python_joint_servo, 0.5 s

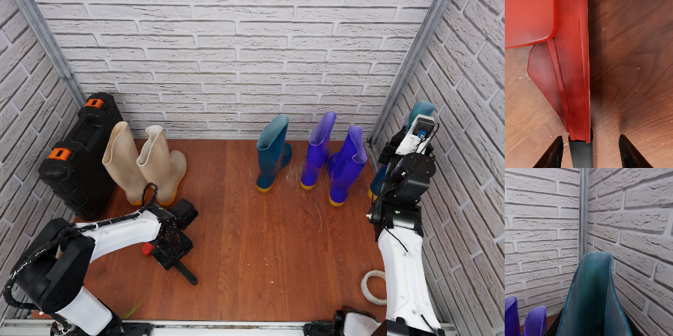R joints -15 64 54 17 10 -4, 375 -443 415, 89 -44 12, -45 -89 6, 39. L joints -33 94 50 -47 -1 -82, 213 167 23, -1 2 -100, 75 -66 -2, 51. Camera -114 -58 892, 62 -1 -78, 0 -100 1
right.servo_j([-0.269, 1.117, 0.951, 0.297, 0.180, -0.076])
right.gripper.move(0.039)
left.servo_j([-0.576, 1.639, 0.881, -0.825, -0.012, -1.438])
left.gripper.move(0.051)

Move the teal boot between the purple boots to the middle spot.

right.servo_j([-0.155, 1.070, 1.312, -0.094, 0.193, -0.139])
right.gripper.move(0.000)
left.servo_j([-0.553, 1.517, 0.972, -1.025, -0.005, -1.388])
left.gripper.move(0.052)
